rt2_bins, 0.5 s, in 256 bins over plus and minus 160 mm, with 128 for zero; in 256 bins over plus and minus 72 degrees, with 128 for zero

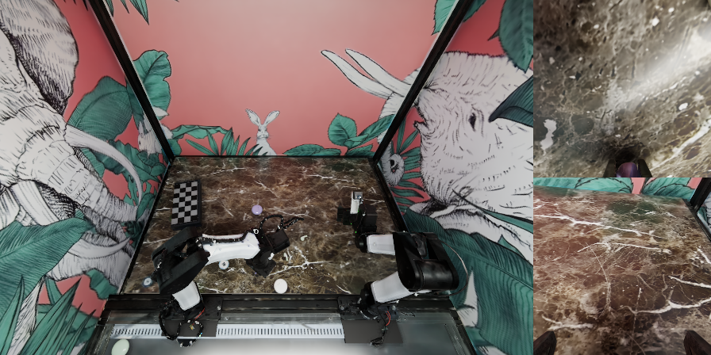R 375 -324 65, 88 -10 -47, -6 -99 10, 93. L 130 72 19, 0 1 -100, -64 -77 0, 15. Camera -126 53 887, 63 -1 -77, 0 -100 0

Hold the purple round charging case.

0 128 128 128 128 128 128 0 128 128 128 128 128 128 216
